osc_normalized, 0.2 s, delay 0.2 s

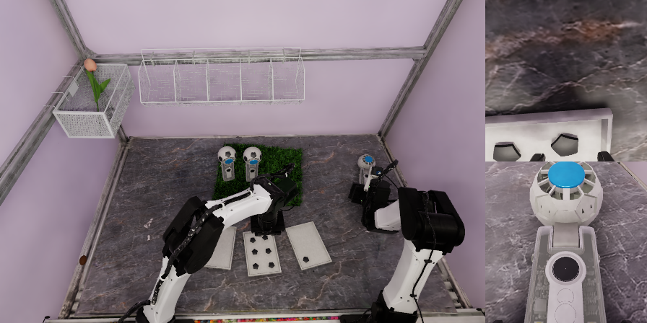R 460 -403 17, 85 -26 -46, -30 -95 -1, 73. L 275 -14 33, 1 -3 -100, 3 -100 3, 33. Camera -120 67 878, 64 -1 -77, -2 -100 -1

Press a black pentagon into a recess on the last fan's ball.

[-0.001, 0.004, 0.003, 0.000, 0.000, 0.000, -0.58, 0.003, -0.002, 0.000, 0.000, 0.000, 0.000, 0.32]
